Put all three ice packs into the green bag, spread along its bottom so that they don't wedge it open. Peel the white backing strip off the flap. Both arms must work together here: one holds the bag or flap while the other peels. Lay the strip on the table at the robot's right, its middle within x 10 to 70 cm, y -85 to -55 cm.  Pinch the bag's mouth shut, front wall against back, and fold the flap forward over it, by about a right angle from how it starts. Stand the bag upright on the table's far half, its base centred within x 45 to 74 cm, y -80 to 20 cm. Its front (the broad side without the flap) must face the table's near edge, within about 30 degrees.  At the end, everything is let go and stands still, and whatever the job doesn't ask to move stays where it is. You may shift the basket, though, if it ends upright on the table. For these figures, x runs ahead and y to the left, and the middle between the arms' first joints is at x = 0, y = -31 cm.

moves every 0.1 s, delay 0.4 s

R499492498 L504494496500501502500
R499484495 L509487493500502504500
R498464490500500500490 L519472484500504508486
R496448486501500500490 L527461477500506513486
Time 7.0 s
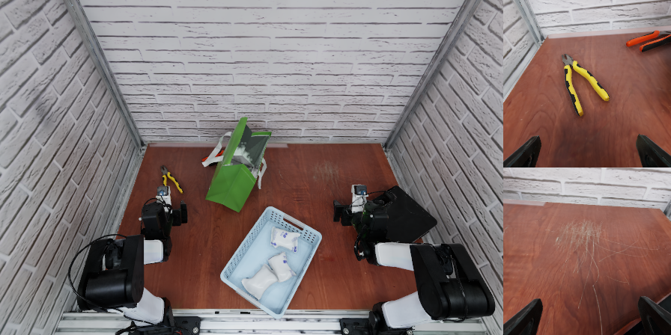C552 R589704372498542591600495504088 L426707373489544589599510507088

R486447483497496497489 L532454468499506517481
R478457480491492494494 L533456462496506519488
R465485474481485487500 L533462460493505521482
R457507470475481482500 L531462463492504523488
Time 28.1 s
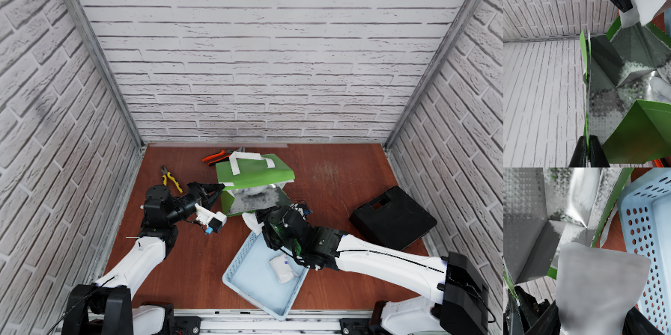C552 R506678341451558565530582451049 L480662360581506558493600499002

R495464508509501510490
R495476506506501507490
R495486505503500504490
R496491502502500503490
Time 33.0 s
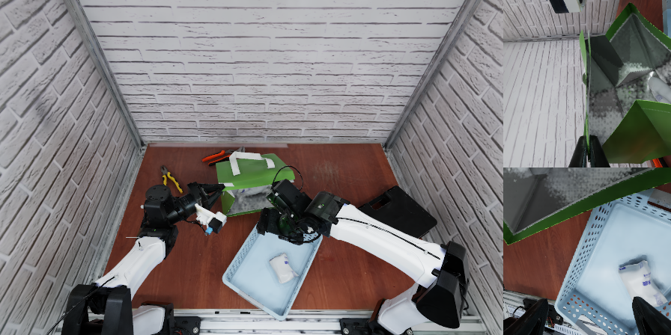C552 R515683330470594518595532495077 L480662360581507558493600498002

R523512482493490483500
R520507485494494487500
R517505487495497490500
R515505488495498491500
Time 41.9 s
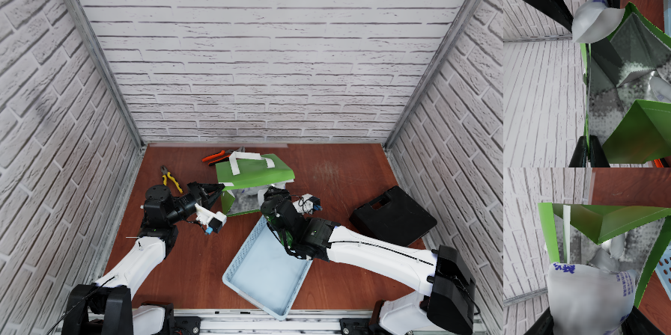C552 R515669357483545588512589456050 L480662360581506558493600499002

R496522503497497497515
R496521503496497497515
R496521502496497496513
R497519501497497496500
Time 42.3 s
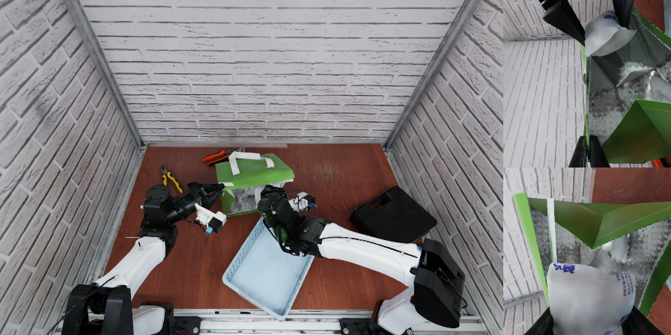C552 R514672360483544588511590457050 L480662360581506558493600498002

R500509493497497496500
R503501485497497497500
R507494478497498497500
R510488473497498497500
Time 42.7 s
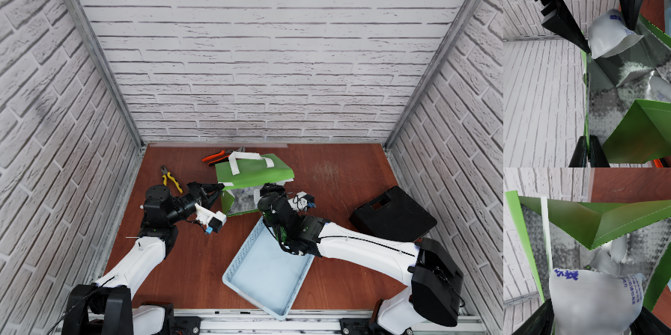C552 R513673360482545588512589457064 L480662360581506558493600498002

R511486472498499497500
R512490472497500495500
R510501481496500494500
R507510489496500494500
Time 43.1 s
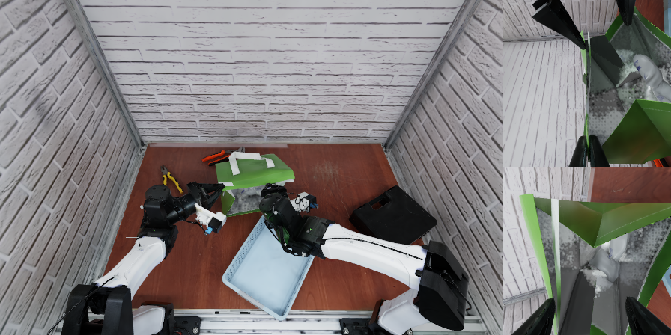C552 R515668356481544587512590457064 L480662360581506558493600499002

R505516495496500494500
R503517496496500494500
R502516496497500495500
R502515497497500495500
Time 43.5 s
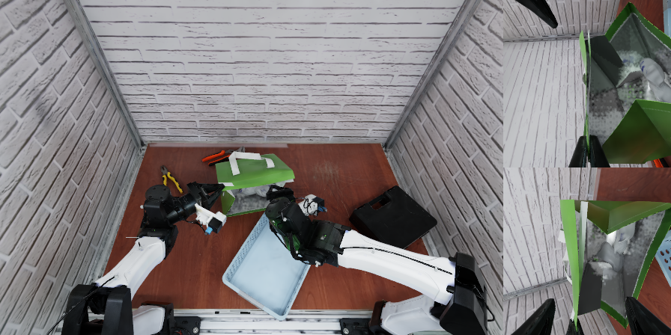C552 R517661350480544588511590458064 L480662360581506558493600499002

R501514497497500496500
R500513497497499496500
R500511498498499497500
R499509499
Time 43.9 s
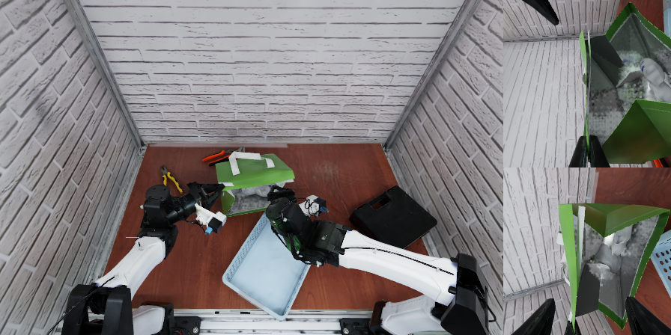C552 R518662350481545587512589457064 L480662360581506558493600499002

R499508499
R499506500
R500504500
R499501500
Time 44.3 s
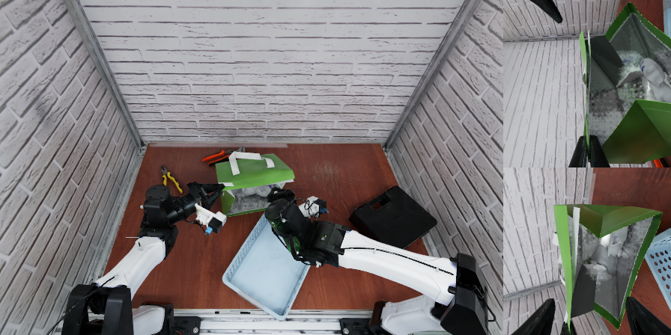C552 R518664349482546587514588456064 L480662360581506558493600499002

hold
hold
hold
hold
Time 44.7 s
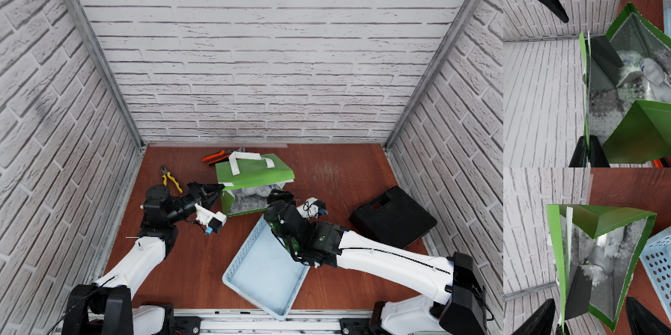C552 R518666349483548586515588455064 L480662360581506558493600499002

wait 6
R501497501501497496500
R502496502502493492500
R503492503503485482493 L499492513491500498498
R505488504505478475493 L499485526482500496498
R508482506507471467489 L499479537474500494498
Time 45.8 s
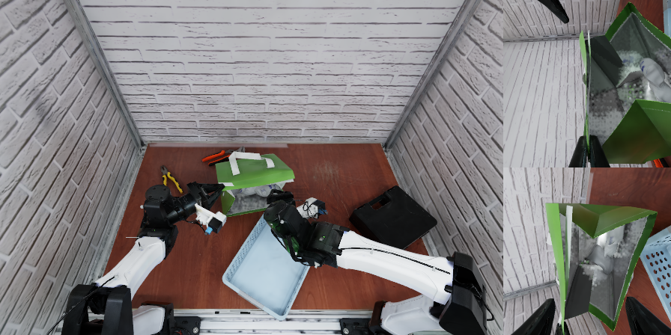C552 R518666349482547586516588455064 L480662360581506558493600499002

R509476505508465463493 L499479539469500493498
R507473504509462460490 L500480537468501493498
R505471503509459458493 L501480536467502493498
R505472502509458457490 L502478535467502494498
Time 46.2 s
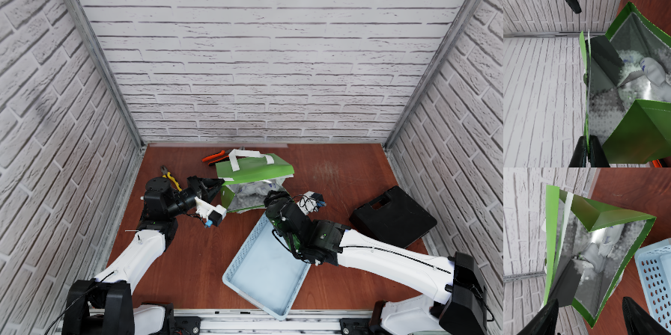C552 R518666351477550583542582462054 L479658367581512558494599488002

R507475501509458456493 L503476533467502494498
R507481503509458455490 L501476527467503494498
R505488505509458455493 L498477522467503493498
R504493510511459456493 L491489505470504491498
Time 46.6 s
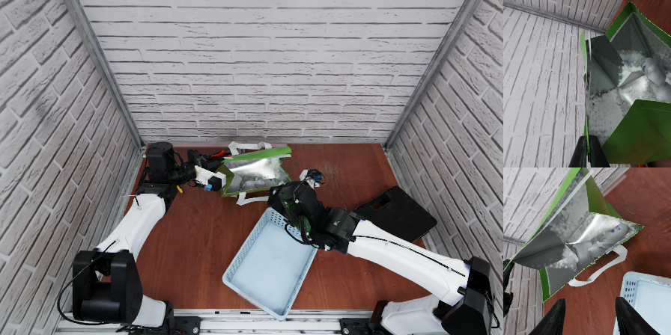C552 R520659354469556577580559490042 L479652383580526555498592460002

R504494514512459458500 L485501490473505489498
R503493520515460461495 L487510480480505488498
R502491526517460464500 L492508483489505488498
R500491530519459467495 L496510486494505490498
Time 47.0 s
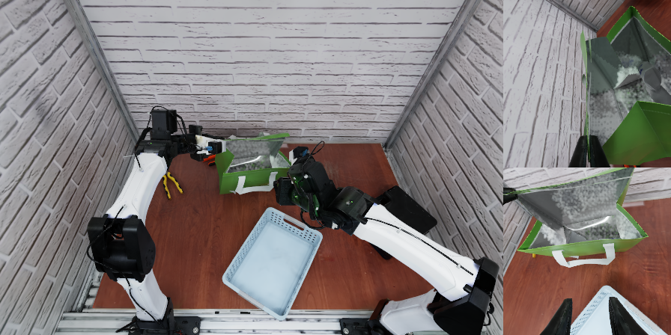C552 R522653357465563570594520528030 L478647397579539547499577436002

R498490532520459469500 L498512487496504491498
R496489534521458471500 L502506487496504493498
R495488534522458471500 L506502488496504495498
R495487533521459472495 L508500489495503496498
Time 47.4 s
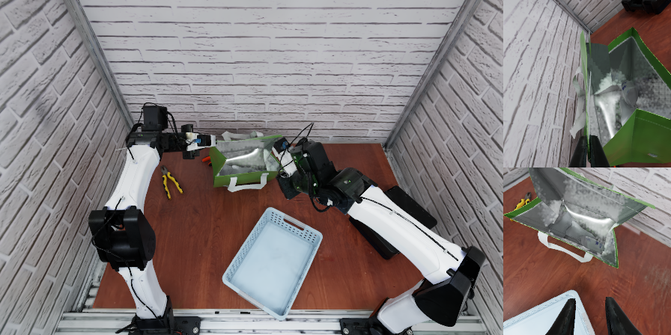C552 R523652366465567566577480561024 L471651395583539541504568427002

R495488531520460473495 L508500489495503496498
R495489526518464476500 L508500489495503496498
R497492522516467478500 L508500488495503496498
R498495514511474483500 L508500489495503496498
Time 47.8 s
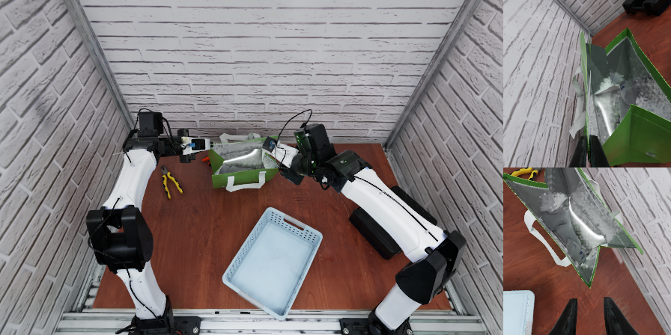C552 R523651379460566563538449577020 L469653395583537541506569427002

R499495509508479487500 L507499491496503497498
R500496502504486493500 L506498493497503497498
R500497498502492497500 L505497495498502498498
R500497497500496499500 L503497498
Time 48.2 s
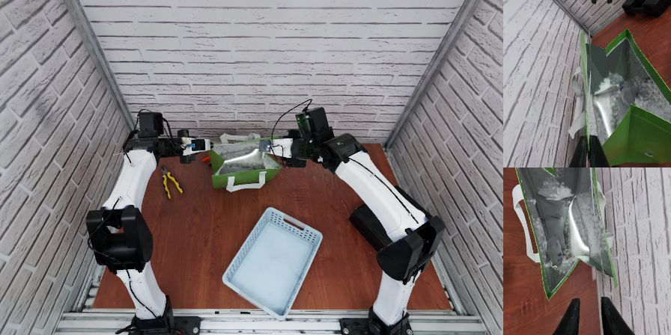C552 R522649389456566561497431572018 L470653393584536540506567426002

R500497498 L501497499
R500497498 L500497500
R500496499 L500497500
R500496499 L500497501
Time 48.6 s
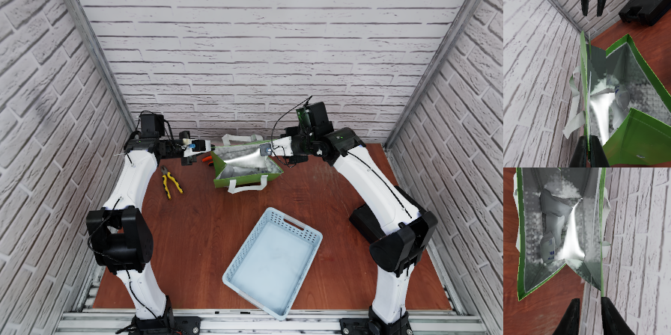C552 R522649390455567559487429569018 L471654392586536537506564424002

R500497500 L500497501
L500497501
L500497501
L500497501
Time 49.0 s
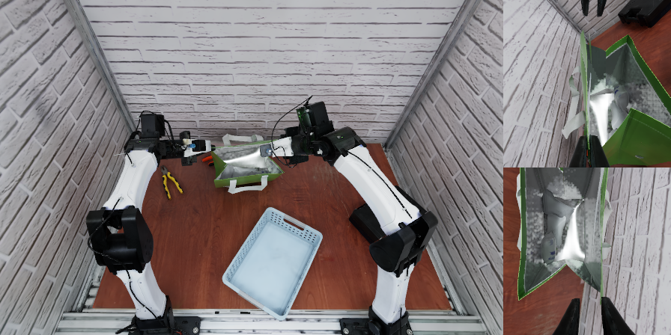C552 R522648389454567558486429569018 L471654392586536537506564423002

L500497501
L500497501
L500497501
hold
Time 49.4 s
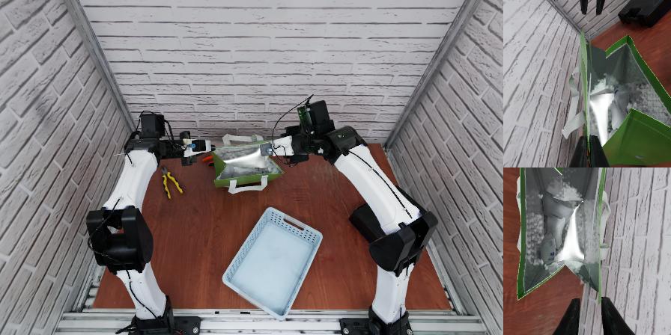C552 R522648389453567558486430570018 L471654392586536537506564423002

hold
hold
hold
hold
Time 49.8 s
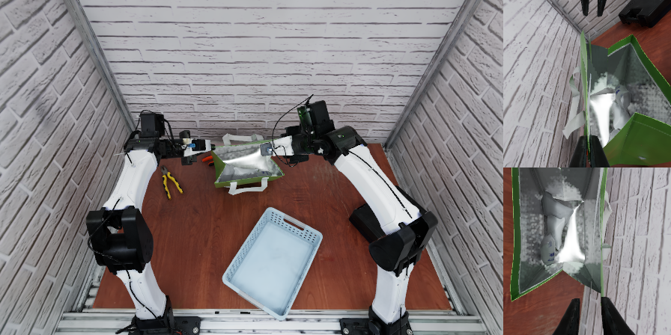C552 R522648389453567558487430570018 L471653392586536537506564424002

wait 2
R501498501 L499497501
R502495501 L499495501
R504495499 L500494499
R505496496 L500493497
R505498492 L500493495
R505497490 L499492494
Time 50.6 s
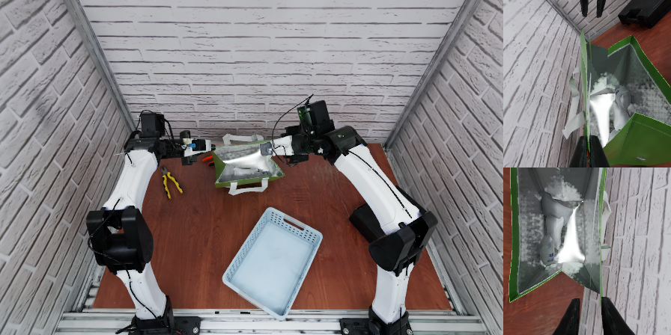C552 R522648390453567558487430570018 L471653392586536537506564423002

R506495489 L499491491
R507494487 L499490489
R508490486 L499489488
R509487484 L499488488503499500498
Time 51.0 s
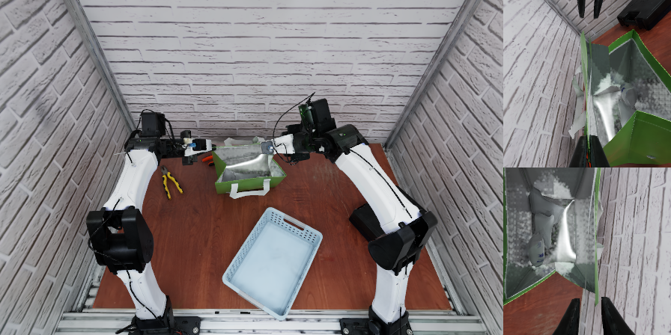C552 R523647390454567558487430570018 L472653391586536536506563423002

R509487484 L499489488503499501498
R509489485 L499489489503499501498
R508490485 L499489490503499500498
R508491486 L498490490503499500498
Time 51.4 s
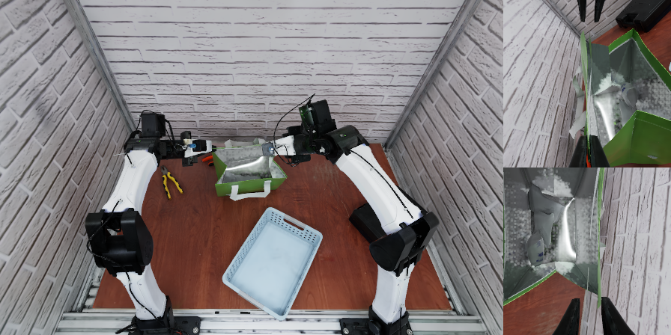C552 R524648389454567558487431571018 L472652389586536535506563422002

R507491485 L498491489503498500498
R506491484 L498490490503498500498
R505491486 L498490492503498501498
R504492488 L498490496504499501498
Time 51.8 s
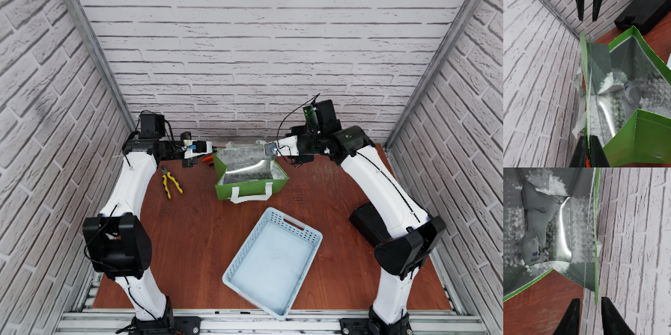C552 R525646386454567558487430571018 L473650386586536535505563422002

R503493490 L497492498503499501498
R503494491 L497492498503498501498
R503499491 L497497499504498501498
R503504491 L496502500505498501498
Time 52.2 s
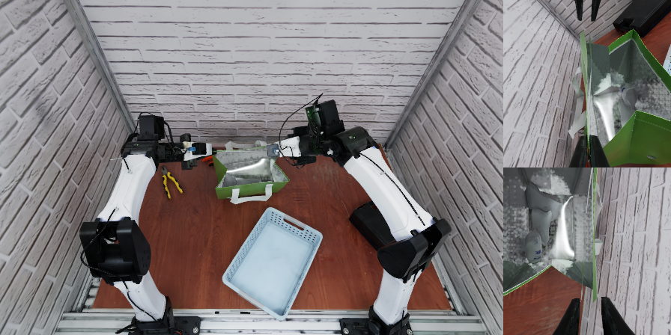C552 R526645385454567558487430571018 L473650384587536535505563422002

R502508493 L497508500504498501498
R500508497503499501500 L496511502504498501498
R497502506504499502500 L495507509504498501498
R496496513504499502500 L494502516504498501498
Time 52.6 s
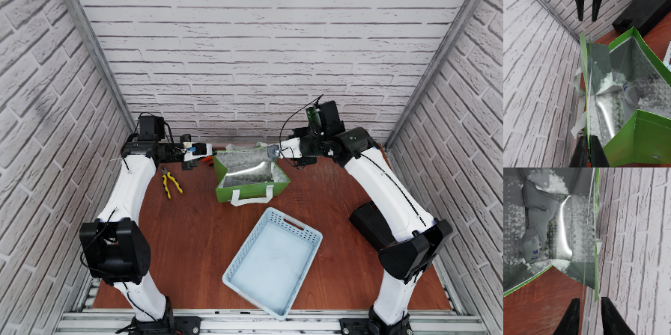C552 R527647383455569557487432572018 L474650383587536535505562422002

R495492519504499502500 L493503521503498501498
R494495524503499502500 L492503527503498501498
R495501518 L492504523
R497505509 L493504516
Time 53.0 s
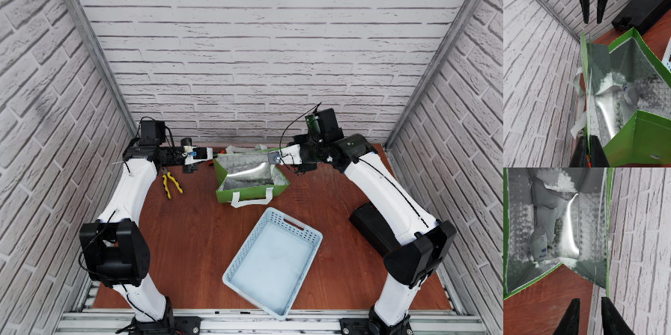C552 R527650383455569556487432572018 L474653383587536535505563423002

R498503503 L494503510
R498500501 L495503508
R498500501 L495503508
R499500502 L495503508
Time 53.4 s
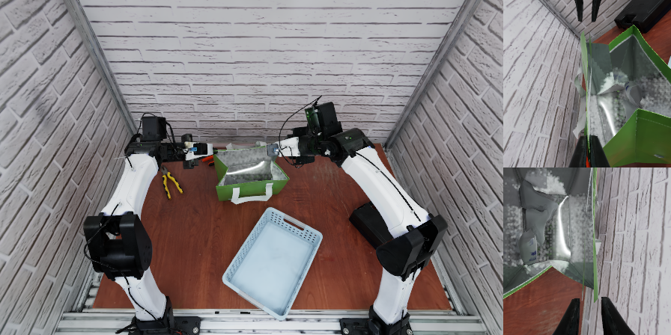C552 R526649389454567558488431571018 L473653388587535536505564423002

R499500502 L496503507
L496503505
R499502501 L497502502
L498502501
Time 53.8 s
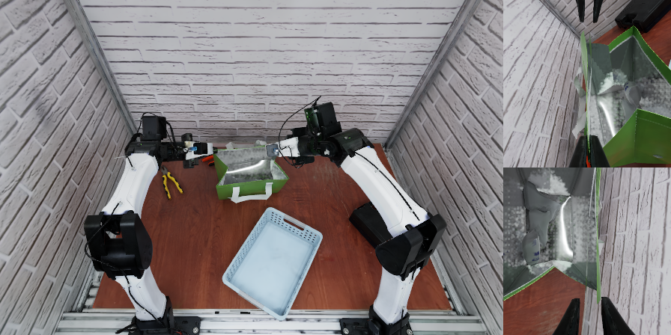C552 R526649389453567558488430571018 L473653389586535536505564424002

L498503501
L499502500
L500502500
L500502500
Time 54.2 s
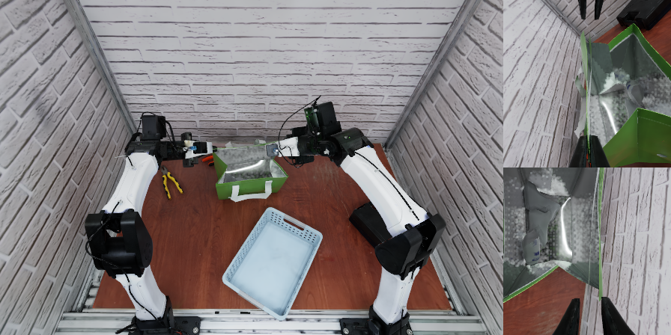C552 R526649389453567558487430570018 L472653390586535537506566425002

L500502500
L500502500
L500502500
L500502500
L500502500
L499502500
R500502505 L499502503
R499503509 L498502507
R498503512 L498502510
R498499513 L497502512
R499495512 L497502510
R499494511 L497501509
R500495506 L498501505
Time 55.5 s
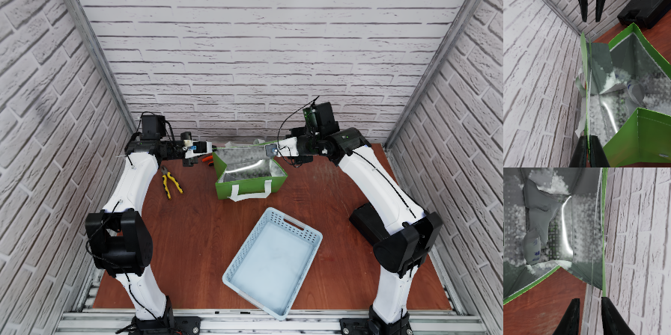C552 R525652391453568557487431571018 L472653392586535537506566425002

R501497501 L499501502
R501497498
R501496497
R501496497
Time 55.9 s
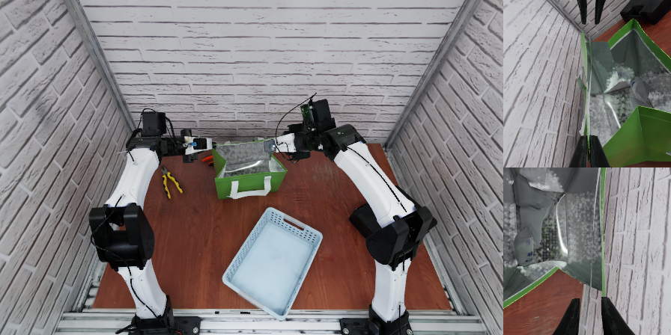C552 R525652396453566558488430570018 L472653395586535538506567426002

R501496498
R501496498
R501496499
hold
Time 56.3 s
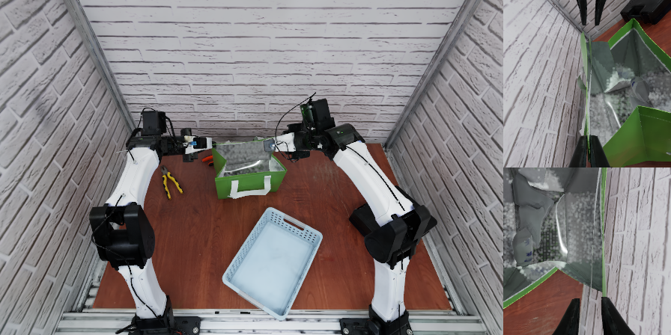C552 R525652396453567558488430571018 L472653395586535538506566425002

hold
hold
hold
R498506502
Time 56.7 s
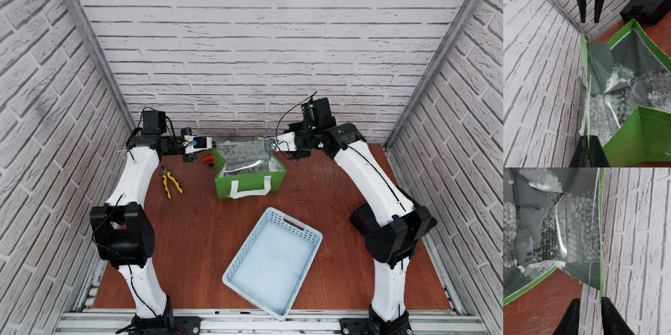C552 R525651396453567558487430570018 L472653395586535537506566425002

R496511503
R494515506
R492517508
R490515510
R489515511
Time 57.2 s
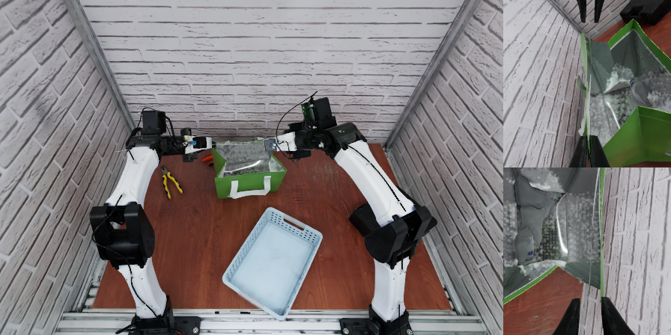C552 R525651396453567558487430570018 L471653395586535537506566425002

R490515512
R489512512
R491505508
R493498505503500501500
